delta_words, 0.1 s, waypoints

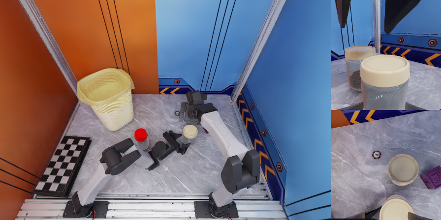R 127 706 504, -3 80 60, 99 12 -10, 74. L 117 838 472, 79 -6 61, 61 0 -79, 69. Camera 881, 0 77 64, 100 0 0

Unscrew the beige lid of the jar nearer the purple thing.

R right 32 down 25 away 13 tipnear 5 cw 3 tipright 7 L up 15 near 5 tipnear 1 tipleft 1 close 11
